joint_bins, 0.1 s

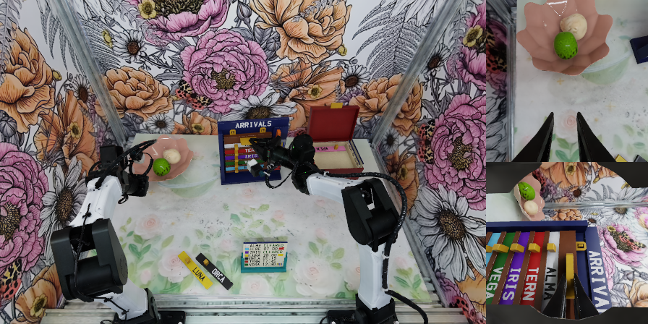R joints 22 120 78 42 -34 -90, 506 7 233, 55 83 -1, 0 1 100, 10. L joints 16 91 68 -37 12 19, 384 382 143, 53 -5 -85, -11 -99 -1, 29. Camera -140 58 887, 65 -2 -76, -1 -100 2

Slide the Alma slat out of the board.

128 127 125 129 128 128 0 128 128 128 128 128 128 84
